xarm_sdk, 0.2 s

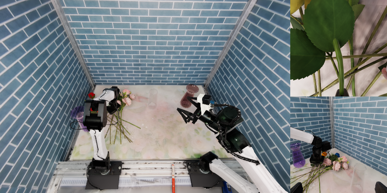R 213 -137 400, 67 74 1, 74 -67 1, 92. L 382 316 57, -1 19 -98, 76 -64 -14, 1. Camera -145 73 876, 65 -2 -76, -1 -100 1
right.set_servo_cartesian([212.8, -137.2, 400.0, 50.0, -89.4, 177.6])
right.set_gripper_position(848)
left.set_servo_cartesian([382.2, 316.3, 56.8, -172.1, -7.8, 48.6])
left.set_gripper_position(11)

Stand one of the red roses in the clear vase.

right.set_servo_cartesian([212.8, -137.2, 400.0, 46.6, -89.3, 181.0])
right.set_gripper_position(850)
left.set_servo_cartesian([382.7, 309.7, 138.1, -174.4, -10.0, 47.5])
left.set_gripper_position(0)
